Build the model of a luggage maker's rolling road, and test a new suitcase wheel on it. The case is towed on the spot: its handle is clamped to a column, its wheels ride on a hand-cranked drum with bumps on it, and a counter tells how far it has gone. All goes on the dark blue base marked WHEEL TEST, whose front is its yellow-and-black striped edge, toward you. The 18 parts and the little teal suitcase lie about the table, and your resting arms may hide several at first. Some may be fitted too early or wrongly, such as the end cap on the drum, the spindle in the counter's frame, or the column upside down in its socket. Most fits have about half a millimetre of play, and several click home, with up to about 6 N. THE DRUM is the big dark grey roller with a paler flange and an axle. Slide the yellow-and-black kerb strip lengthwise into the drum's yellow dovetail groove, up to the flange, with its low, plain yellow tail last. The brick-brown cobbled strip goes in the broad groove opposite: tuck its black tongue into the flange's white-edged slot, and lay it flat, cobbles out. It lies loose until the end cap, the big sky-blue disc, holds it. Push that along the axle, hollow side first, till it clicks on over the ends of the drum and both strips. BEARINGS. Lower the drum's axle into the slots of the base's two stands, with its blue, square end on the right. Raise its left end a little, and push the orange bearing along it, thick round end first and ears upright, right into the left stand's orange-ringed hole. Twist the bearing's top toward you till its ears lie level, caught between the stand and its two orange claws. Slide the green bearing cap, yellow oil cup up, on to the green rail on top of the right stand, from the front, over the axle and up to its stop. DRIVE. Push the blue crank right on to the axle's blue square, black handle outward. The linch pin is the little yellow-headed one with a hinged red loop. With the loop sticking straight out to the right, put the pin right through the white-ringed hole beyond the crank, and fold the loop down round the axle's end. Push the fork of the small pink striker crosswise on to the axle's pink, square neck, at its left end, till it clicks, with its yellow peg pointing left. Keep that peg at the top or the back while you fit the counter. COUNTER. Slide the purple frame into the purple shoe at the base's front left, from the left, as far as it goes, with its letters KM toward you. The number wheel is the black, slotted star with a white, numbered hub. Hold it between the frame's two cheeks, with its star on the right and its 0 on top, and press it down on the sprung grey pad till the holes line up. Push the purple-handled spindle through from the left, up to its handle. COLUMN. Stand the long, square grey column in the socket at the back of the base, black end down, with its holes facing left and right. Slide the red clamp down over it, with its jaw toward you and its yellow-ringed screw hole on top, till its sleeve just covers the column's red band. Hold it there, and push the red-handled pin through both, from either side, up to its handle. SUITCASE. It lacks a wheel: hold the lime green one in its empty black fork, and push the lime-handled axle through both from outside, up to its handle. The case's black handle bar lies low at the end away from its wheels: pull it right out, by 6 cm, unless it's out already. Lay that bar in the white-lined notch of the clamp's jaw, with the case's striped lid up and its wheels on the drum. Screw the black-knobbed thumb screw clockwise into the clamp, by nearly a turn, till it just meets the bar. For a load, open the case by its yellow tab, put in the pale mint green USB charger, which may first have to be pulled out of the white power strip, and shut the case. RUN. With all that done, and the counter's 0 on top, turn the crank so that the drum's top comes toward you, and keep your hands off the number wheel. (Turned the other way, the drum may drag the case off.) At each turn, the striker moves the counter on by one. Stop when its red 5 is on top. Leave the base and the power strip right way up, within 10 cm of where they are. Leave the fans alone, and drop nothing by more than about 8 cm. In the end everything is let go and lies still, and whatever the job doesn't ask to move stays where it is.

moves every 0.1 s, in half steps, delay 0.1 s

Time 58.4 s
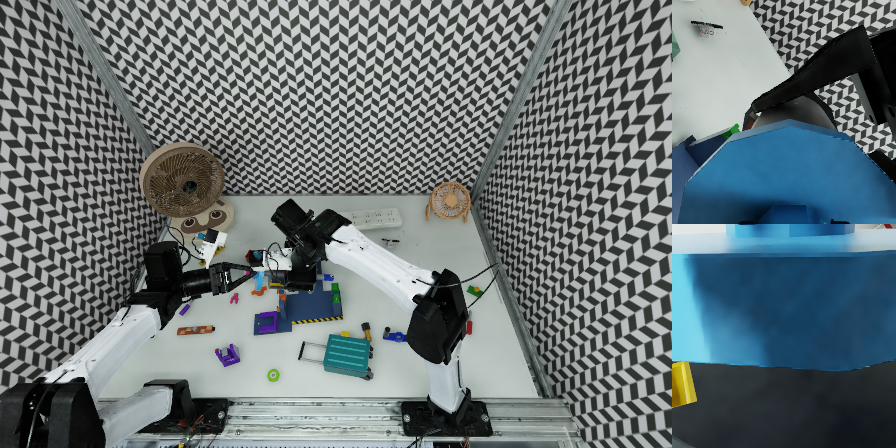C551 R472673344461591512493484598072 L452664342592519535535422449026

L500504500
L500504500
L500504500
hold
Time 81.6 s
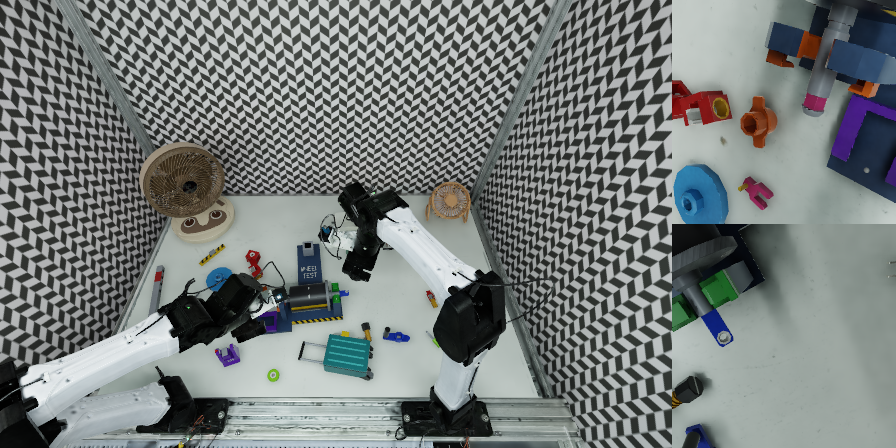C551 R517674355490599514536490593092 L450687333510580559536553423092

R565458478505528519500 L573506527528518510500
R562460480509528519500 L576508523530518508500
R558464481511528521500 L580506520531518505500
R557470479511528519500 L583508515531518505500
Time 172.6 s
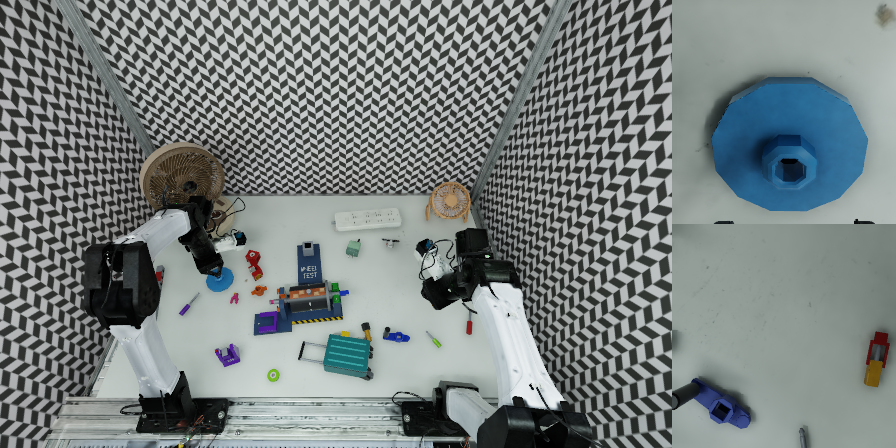C551 R557678337477591535588504548027 L409704368500600502552502414042

R518490511505510493500 L495500493
R514492514505508493500 L499500494
R514492514505508493500
R514494514503506493500
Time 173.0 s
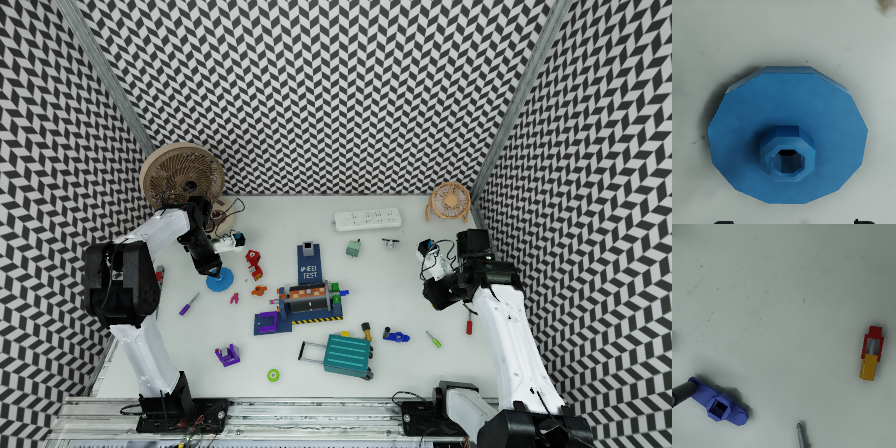C551 R558678337478591536589503546027 L408704367499600501552501414042

R510492513503506495500
R508492513503504495500
R504494512
R502496510
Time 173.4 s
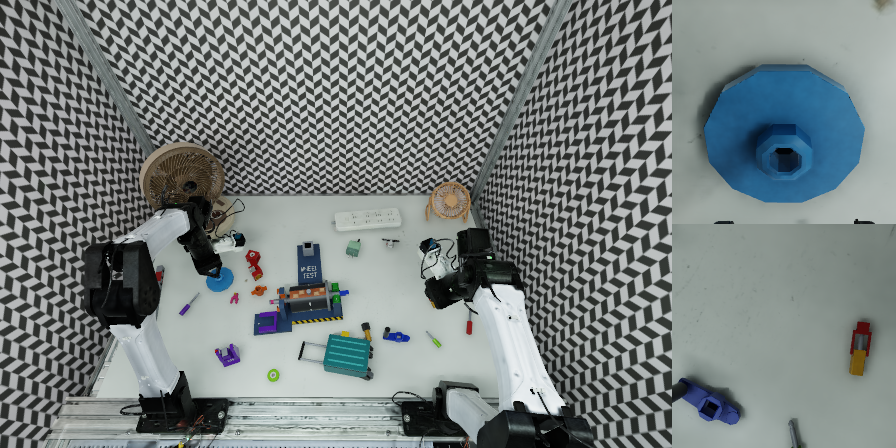C551 R560677337482591537590501543027 L408704367499600500552500414042

R499500506
R499500504
hold
hold
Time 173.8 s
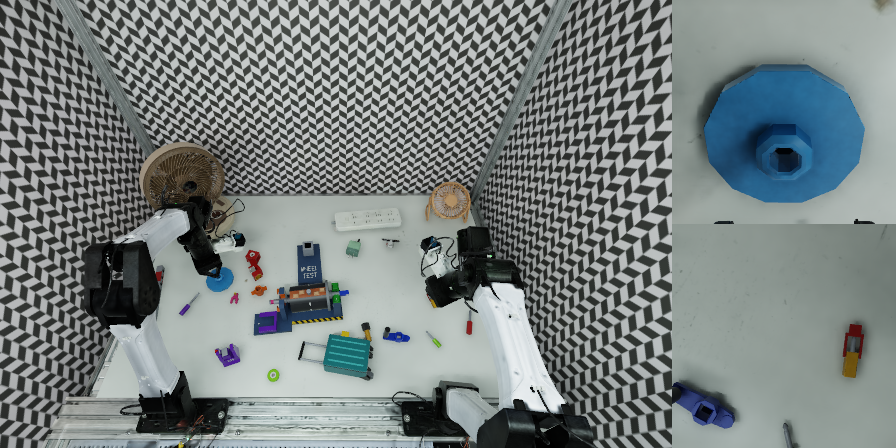C551 R560677338483591538591500542027 L408704367499600500552501414042

hold
L500518502
L501534504500502500500
L501540504
L500544502
L500540502
L501534504
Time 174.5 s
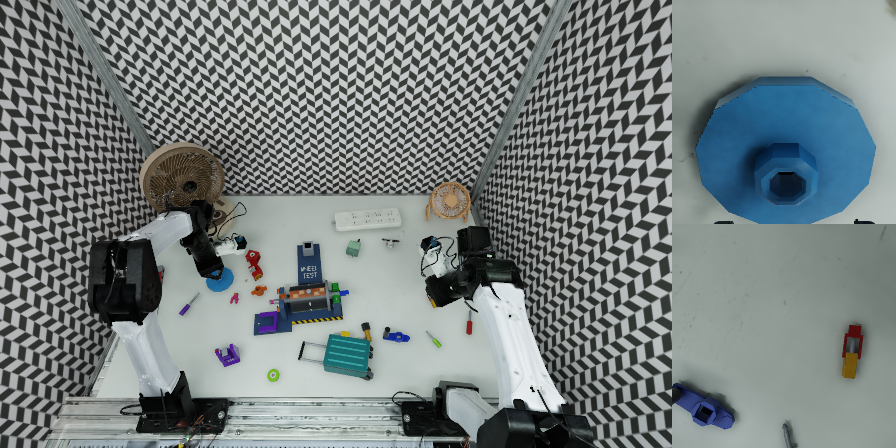C551 R560677338483591538591500542027 L408709367499600499551500414042

L500530502
L500526502
L500526500
L500526498
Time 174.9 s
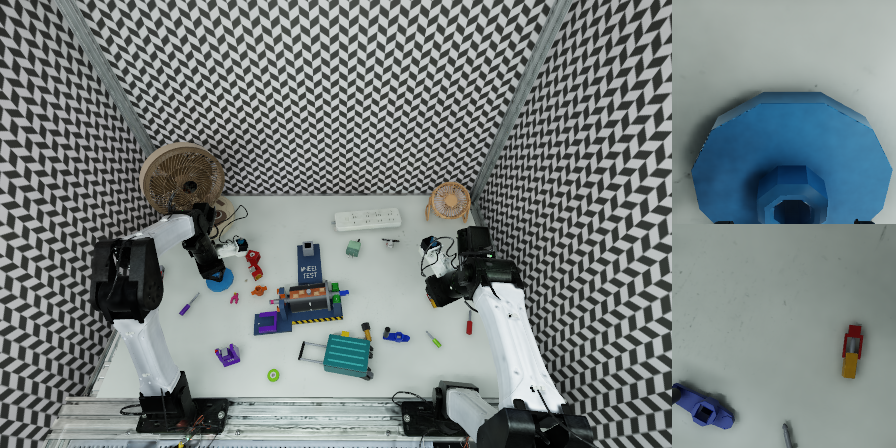C551 R560677338483591538591500542027 L409712368499600500551500414042

L501528496
L501524496
L500518498
L500512498
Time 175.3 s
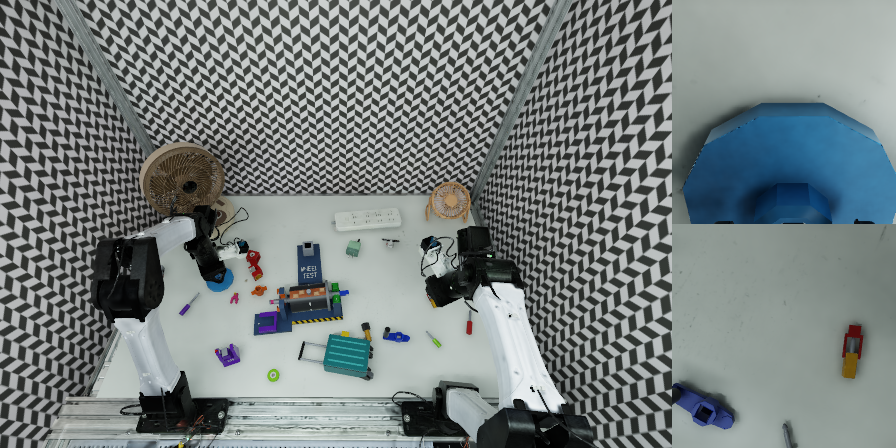C551 R560677338483591538591500542027 L409714368499600500551501414042

L500510498
L501510496
L501510496
L501510496
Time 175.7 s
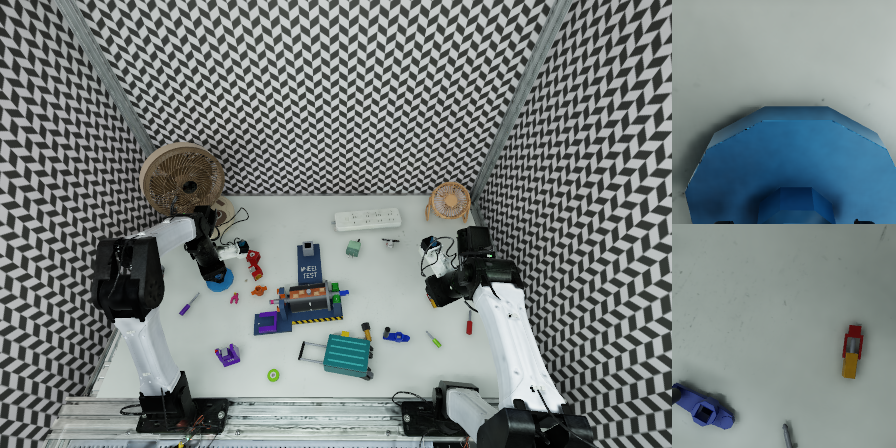C551 R560677338483591538591500542027 L409715368499600501551501414042

L500506498
hold
hold
hold
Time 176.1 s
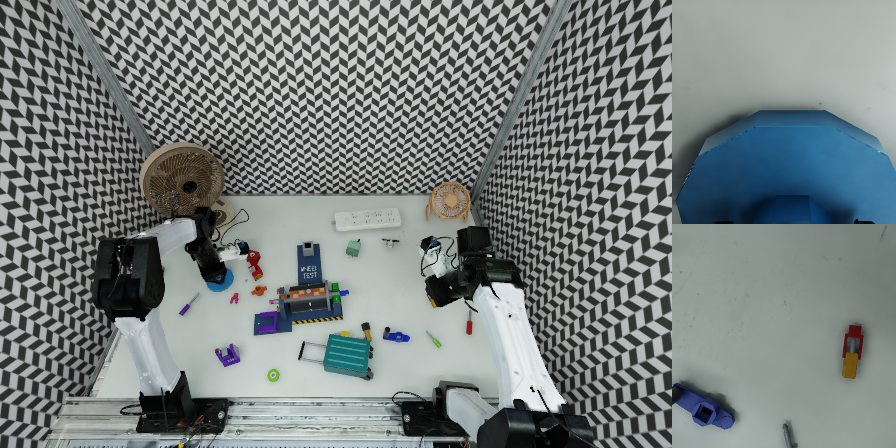C551 R560677338483591538591500542027 L409716368499600500551501414042

hold
L500500498500502498470
L500500498500502498470
L500500498500500500485
L500500498500500500488
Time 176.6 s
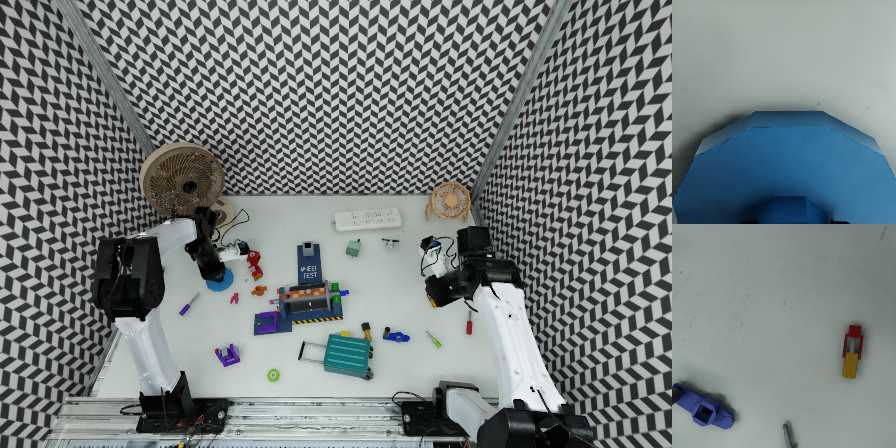C551 R560677338483591538591500542027 L409716368499600500550501414026

L500500498500500500488
L500500500500500500488
R483498511500488498540
R469496521497478494540
R447496535496466490540
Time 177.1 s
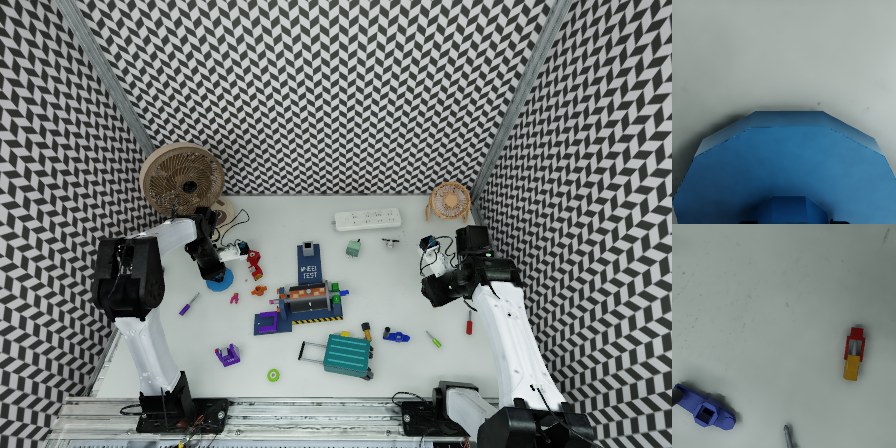C551 R558677339482591537589500545057 L409716368499600500550501414026

R439496538494460489525
R435502536496456484515
R434504533495458483500
R458506517496470486500
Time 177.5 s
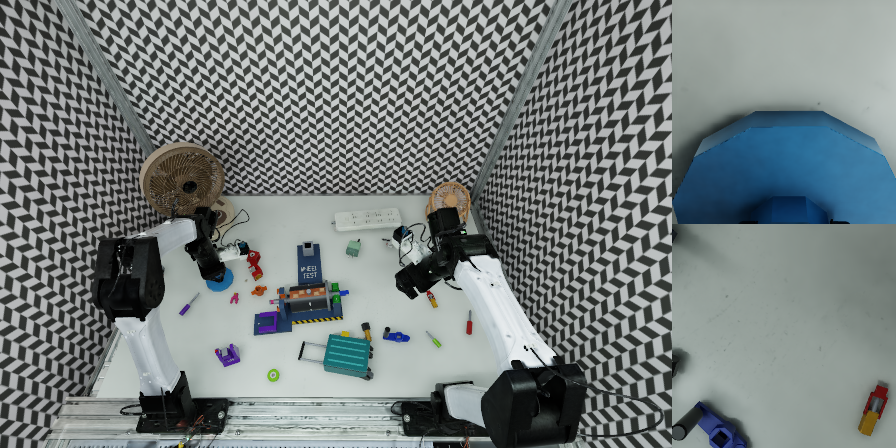C551 R546676346477592530577498564091 L409716368499600500550501414026

R458508515496470486500
R452510514496468484500
R455510511496472484500
R449516508496468484500
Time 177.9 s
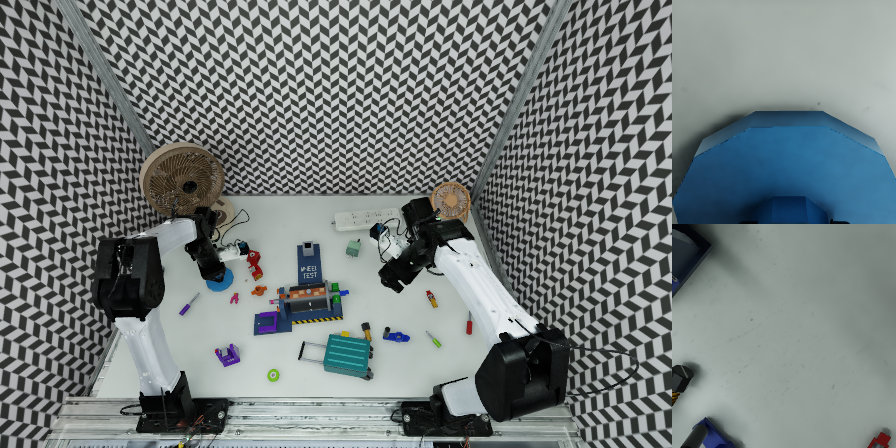C551 R536676351476594525564496577091 L409716368499600500550501414026

R448518504498468484500
R452516503498472486500
R446518502498470484500
R444520503498468484500
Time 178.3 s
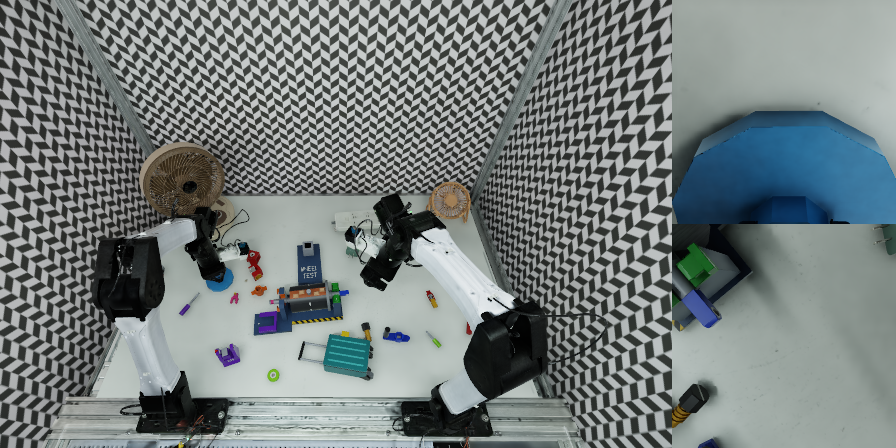C551 R525678352476595520550494586091 L409716368499600500550501414026

R448520502498470484500
R444524494498470484500
R444526491498468484500
R446524490498470484500
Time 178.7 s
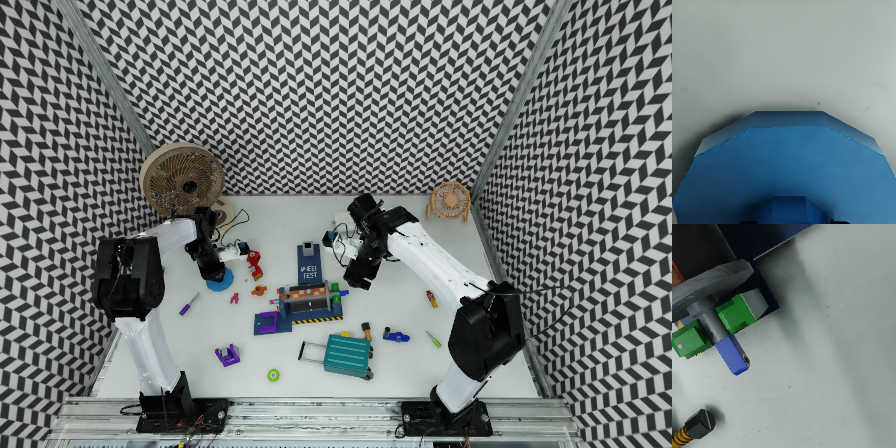C551 R513680353477596516534492594091 L409716368499600500550501414026

R441528487498468484500
R443532483500468484500
R444532480500470484500
R444534476500470484500
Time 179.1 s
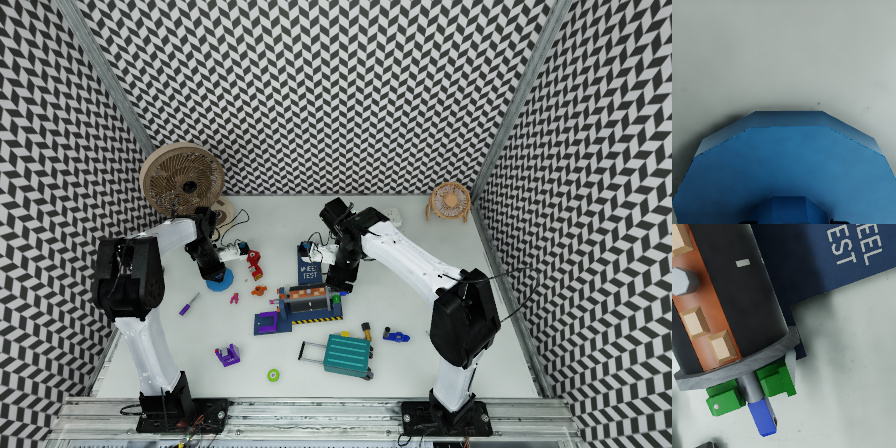C551 R500683351479597512517491598091 L409716368499600500550501414026

R450532479500472484500
R458530480500474484500
R469526483500478486500
R490520489500486488500
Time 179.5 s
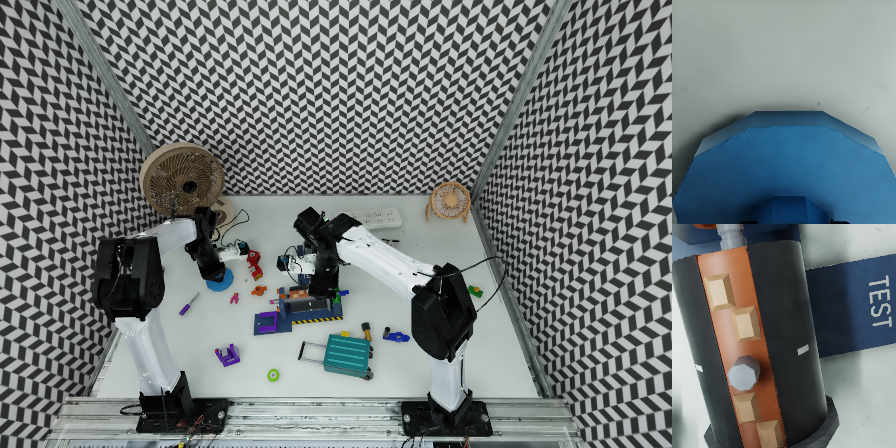C551 R489687347480598510502490600091 L409716368499600500550501414026

R496518488500488488500
R496518490500490488500
R492520489498490488500
R494522489498490488500
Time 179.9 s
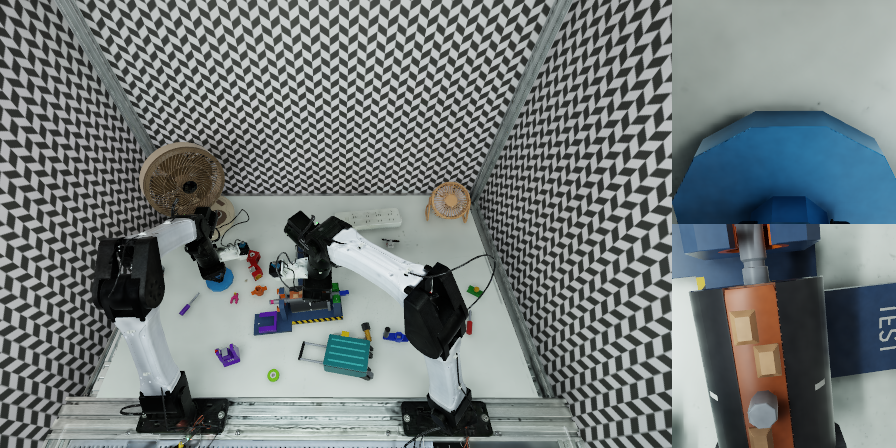C551 R485688346481598509495490599091 L409716368499600500550501414026

R500522488498492488500
R502520490498492488500
R500518490498492488500
R499518492498492488500
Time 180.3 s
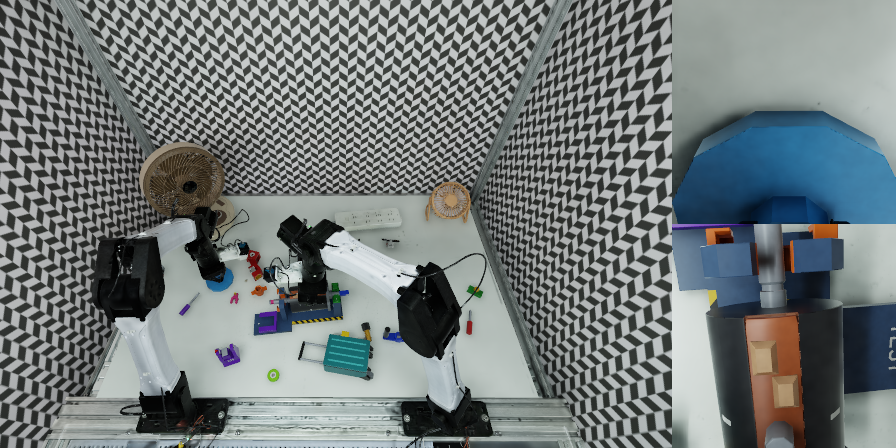C551 R482689344482598509491490599091 L409716368499600500550501414026

R505516493498494490500
R511516494498496490500
R516514496498498490500
R516514498498498490500
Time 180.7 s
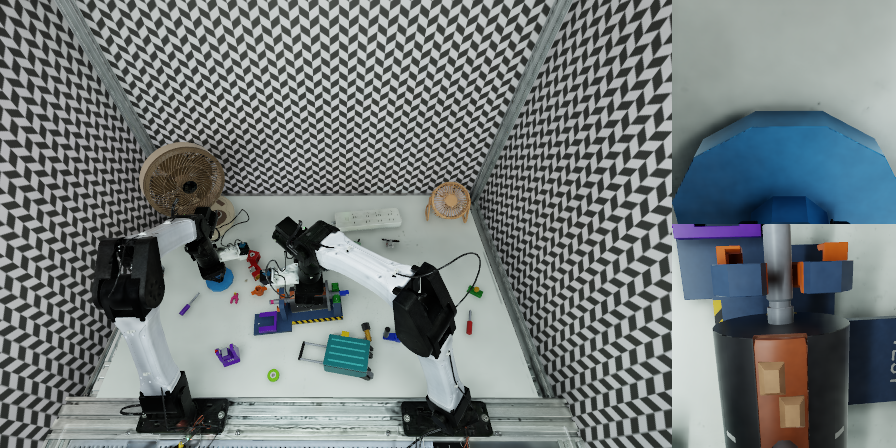C551 R480690344482598508489490599091 L409716368499600500550501414026

R516514498498498490500
R516514498498498490500
R514514496499498492500
R512512496499500494500
R508508497
